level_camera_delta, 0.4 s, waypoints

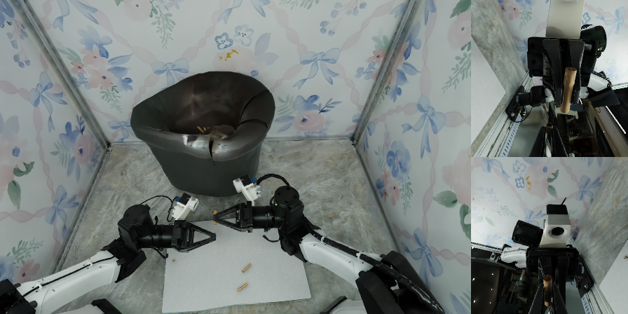R -71 622 335, -100 1 1, 1 96 29, 6. L -93 646 294, 100 5 -1, 4 -97 -25, 5. Camera 876, -3 75 66, 100 4 0

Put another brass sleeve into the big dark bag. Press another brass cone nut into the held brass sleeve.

R500497500501500500494 L501486501506500495497
